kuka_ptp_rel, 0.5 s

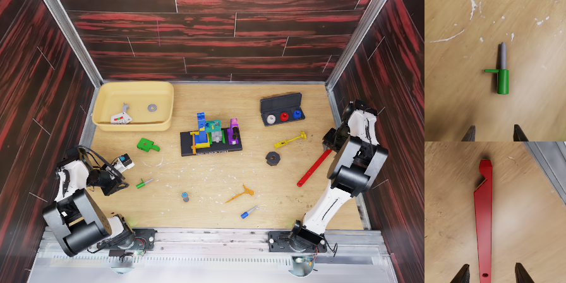R joints -27 114 90 -69 1 17, 326 -467 77, -5 0 -100, -69 -73 4, 40. L joints 31 75 42 -60 28 84, 193 333 73, 21 -42 -88, -79 -60 9, 34. Camera -137 -15 981, 49 2 -87, 2 -100 -1

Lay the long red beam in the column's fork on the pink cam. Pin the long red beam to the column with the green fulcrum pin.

R: PTP_REL {A1 0.00, A2 0.00, A3 0.00, A4 -0.01, A5 -0.05, A6 0.00}
R: GRIP(40.0)
L: PTP_REL {A1 1.22, A2 0.61, A3 -0.16, A4 0.14, A5 0.42, A6 1.90}
L: GRIP(34.1)
